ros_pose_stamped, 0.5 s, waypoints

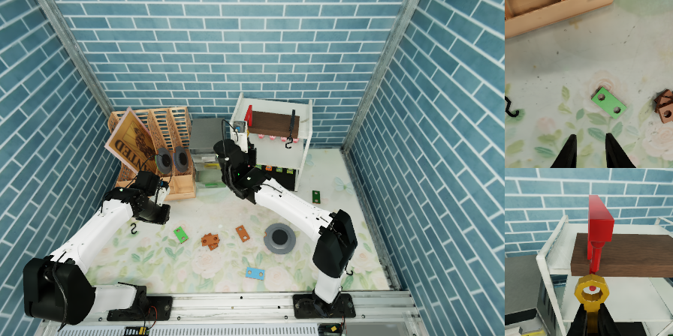R 430 -48 363, 97 -19 -16, -19 -98 4, 12. L 271 259 128, 26 -5 -97, -16 -99 1, 28. Camera -128 -60 894, 64 -1 -77, -1 -100 1
right_pose: {position: {x: 0.4304, y: -0.0481, z: 0.3629}, orientation: {x: 0.759, y: -0.059, z: 0.644, w: 0.078}}
right_gripper: {position: 0.0116}
left_pose: {position: {x: 0.2709, y: 0.2587, z: 0.1276}, orientation: {x: 0.988, y: -0.079, z: 0.131, w: 0.016}}
left_gripper: {position: 0.0283}

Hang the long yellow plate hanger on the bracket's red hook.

right_pose: {position: {x: 0.4312, y: -0.0489, z: 0.3614}, orientation: {x: 0.759, y: -0.059, z: 0.643, w: 0.077}}
right_gripper: {position: 0.0043}
left_pose: {position: {x: 0.2701, y: 0.2584, z: 0.1273}, orientation: {x: 0.988, y: -0.076, z: 0.133, w: 0.013}}
left_gripper: {position: 0.0287}
